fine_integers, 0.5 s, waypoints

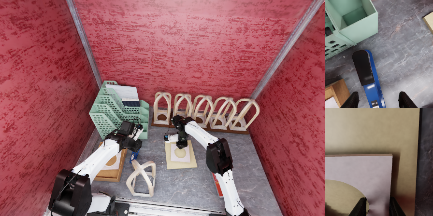R 389 -57 29, -3 0 -100, 100 1 -3, 26. L 320 222 116, 42 -21 -88, -39 -92 3, 48. Camera -78 53 872, 69 4 -72, 9 -100 3
38868,-5673,2855,-21916,-22158,337,2632,32033,22233,11568,28776,-5669,7053,4778

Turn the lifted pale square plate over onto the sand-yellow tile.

38654,-5582,2708,-22228,-22176,93,0,31663,23637,9546,30327,-2966,5100,4802
